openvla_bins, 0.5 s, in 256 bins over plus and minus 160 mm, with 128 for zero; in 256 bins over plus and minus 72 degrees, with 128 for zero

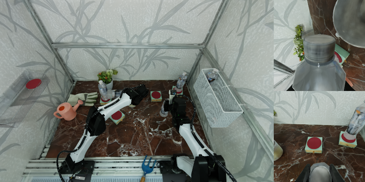R 219 63 850, -8 -44 90, 100 -6 6, 34. L -92 19 922, -47 -22 85, -9 97 21, 53. Camera 896, 1 -63 -77

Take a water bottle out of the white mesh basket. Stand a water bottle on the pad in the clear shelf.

129 130 129 127 128 128 210 128 128 128 128 128 128 34
